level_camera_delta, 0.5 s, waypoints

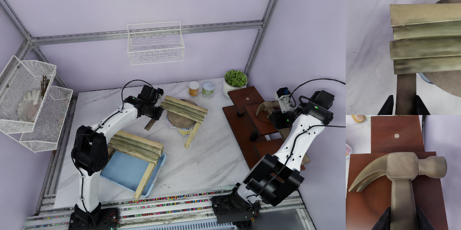R 406 655 434, -6 80 60, 98 -5 17, 28. L -103 791 564, 26 86 44, 88 -2 -48, 25. Camera 913, -2 82 57, 100 3 0

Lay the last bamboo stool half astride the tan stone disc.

R488508495497500508472 L501501504500499499475
